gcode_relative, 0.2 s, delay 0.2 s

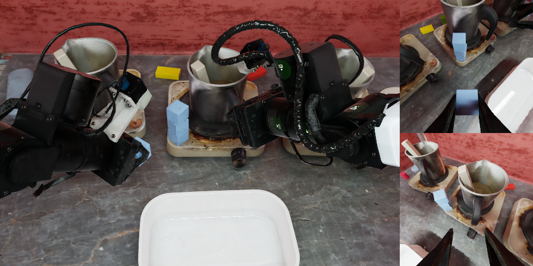R 357 -56 161, 69 42 -59, 52 -85 0, 48. L 289 125 139, 57 -44 -70, -60 -80 2, 28. Camera -85 29 599, 67 -2 -74, 0 -100 2

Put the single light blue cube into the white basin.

T1 G91 G1 X0.0 Y0.0 Z0.0 A0.0 B0.0 C0.0 S48.1
T2 G91 G1 X-9.3 Y-14.9 Z-1.8 A0.0 B0.0 C0.1 S13.9
